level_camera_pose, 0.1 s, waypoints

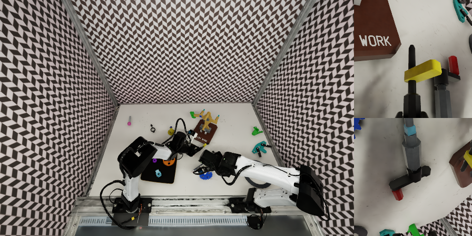R 209 768 322, 18 81 56, -45 -44 77, 21. L 117 828 417, 84 49 23, 51 -56 -65, 14. Camera 881, -1 78 63, 100 2 0
R552692330518581556455456577021 L529707354584549523551444435014

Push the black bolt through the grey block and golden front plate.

R551691331516580557454455576021 L530703357584546528552445434000
